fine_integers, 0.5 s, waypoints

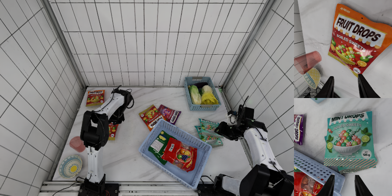R 269 -346 131, 40 19 -90, -29 -90 -32, 35. L 344 281 98, -11 49 -86, 21 -84 -50, 36. Camera -126 55 890, 65 0 -76, 0 -100 0
26912,-34632,13061,-27752,5108,-5324,3509,34380,28120,9840,-25972,-3209,695,3551

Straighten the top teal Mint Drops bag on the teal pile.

25177,-35662,12442,-23110,8694,-5805,3578,34171,27666,5365,-26047,-3328,909,3586
